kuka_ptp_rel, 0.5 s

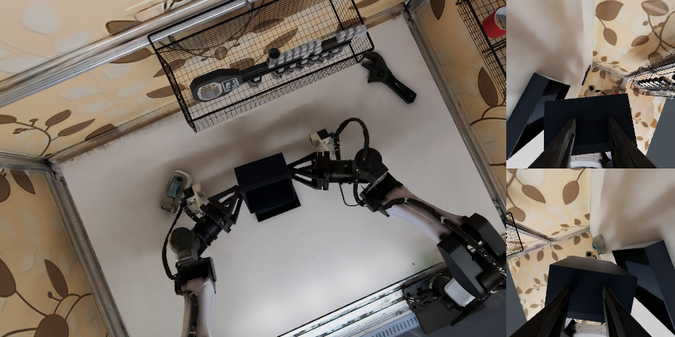R joints 15 122 60 46 -49 99, 450 -51 117, 42 89 -18, -40 0 -92, 41. L joints -9 120 57 45 54 -96, 454 101 115, 43 -88 -19, 40 0 92, 41. Camera 451 61 976, 5 -3 -100, -40 -91 0

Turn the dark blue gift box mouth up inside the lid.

R: PTP_REL {A1 1.75, A2 -1.70, A3 10.12, A4 -25.83, A5 7.15, A6 6.60}
R: GRIP(39.8)
L: PTP_REL {A1 -1.00, A2 -2.92, A3 10.19, A4 -29.23, A5 -7.49, A6 -2.96}
L: GRIP(39.5)
